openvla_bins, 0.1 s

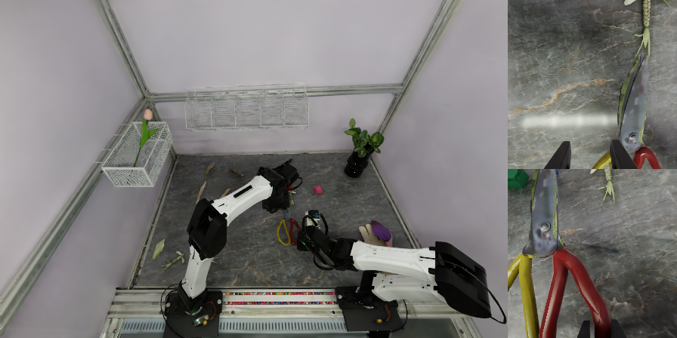R 191 260 834, -21 -5 98, 97 11 22, 16. L 92 157 858, 12 49 86, 99 -11 -8, 32. Camera 880, -4 -66 -75

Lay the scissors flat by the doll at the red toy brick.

138 134 133 125 132 124 0 135 146 123 109 132 122 83
